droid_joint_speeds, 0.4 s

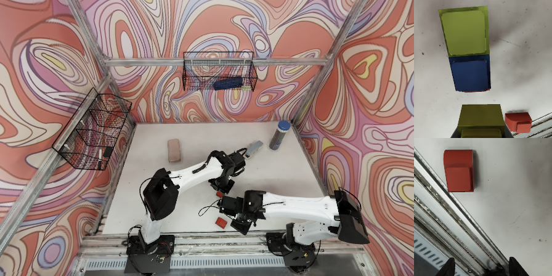R joints 75 81 57 -65 1 19, 62 -85 89, 1 0 -100, 83 -56 0, 52. L joints -56 112 94 -71 0 -20, 207 -7 101, 1 -1 -100, -59 -81 0, 31. Camera -116 59 876, 64 -1 -77, -2 -100 0

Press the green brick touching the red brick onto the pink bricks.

[0.00, 0.00, 0.00, 0.00, 0.00, 0.00, 0.44, 0.01, 0.04, -0.05, 0.08, -0.01, 0.03, 1.00]
